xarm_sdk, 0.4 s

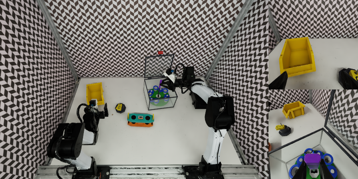R 507 -123 187, 35 84 -41, 93 -38 1, 21. L 373 303 129, 99 -1 -16, -1 -100 1, 94. Camera -117 62 886, 63 1 -77, 0 -100 -1
right.set_servo_cartesian([507.3, -123.4, 187.3, 178.4, -65.8, 69.3])
right.set_gripper_position(193)
left.set_servo_cartesian([372.9, 303.5, 129.1, 178.0, -80.9, 1.2])
left.set_gripper_position(850)

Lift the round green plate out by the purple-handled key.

right.set_servo_cartesian([508.1, -127.2, 178.4, 179.9, -65.9, 67.7])
right.set_gripper_position(41)
left.set_servo_cartesian([373.0, 303.5, 129.2, 178.1, -80.9, 1.1])
